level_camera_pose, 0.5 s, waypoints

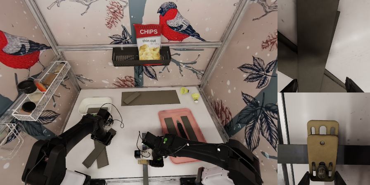R 66 758 176, -24 97 -7, 0 7 100, 32. L -221 755 285, 1 100 -3, 92 -2 -38, 66. Camera 811, -1 73 68, 100 1 0
R517690294476597493500507600032 L445689321501600497592498462066

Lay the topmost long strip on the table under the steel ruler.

R517688293469595492498508600018 L443696326504600509587501451066
